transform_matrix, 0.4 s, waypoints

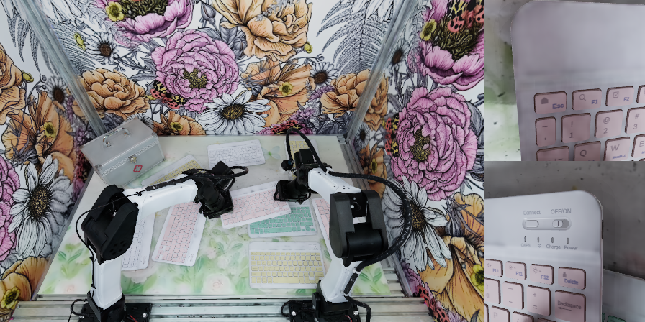R 363 -210 72, 24 39 -89, 18 -92 -35, 40. L 311 -8 62, 14 -27 -95, 22 -93 29, 41. Camera -147 -66 877, 65 0 -76, -1 -100 0
right matrix: 0.955 0.178 0.237 0.363 0.076 -0.919 0.386 -0.210 0.287 -0.351 -0.892 0.072; gripper: 0.040
left matrix: 0.966 0.216 0.139 0.311 0.247 -0.931 -0.268 -0.008 0.071 0.293 -0.953 0.062; gripper: 0.041

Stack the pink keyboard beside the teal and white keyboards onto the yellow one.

right matrix: 0.951 0.184 0.248 0.309 0.055 -0.891 0.451 -0.222 0.304 -0.415 -0.857 0.081
left matrix: 0.964 0.134 0.229 0.293 0.218 -0.894 -0.391 -0.055 0.153 0.427 -0.891 0.092; gripper: 0.040
